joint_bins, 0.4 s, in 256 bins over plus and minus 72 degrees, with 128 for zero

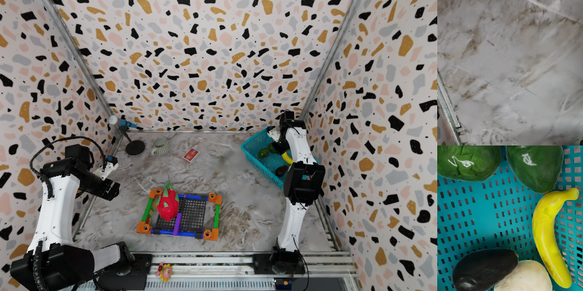R joints -7 123 118 -68 8 -39, 477 -387 155, 27 -17 -95, 47 -83 29, 43. L joints 19 72 76 -80 0 36, 224 382 217, 24 6 -97, -29 -95 -13, 97. Camera -114 -55 889, 64 -1 -76, 0 -100 1

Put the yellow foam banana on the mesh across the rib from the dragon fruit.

122 132 132 129 129 120 102 128 128 128 128 128 128 237
